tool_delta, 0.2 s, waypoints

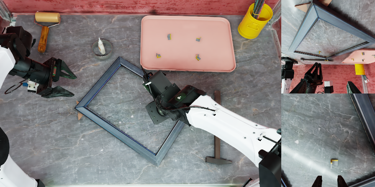R 68 755 272, -16 95 28, 87 0 49, 17. L -208 685 325, 66 75 -1, 0 1 100, 54. Camera 836, 1 92 40, 100 -1 0

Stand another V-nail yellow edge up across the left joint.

R499502514500452499511 L501500500501500500499
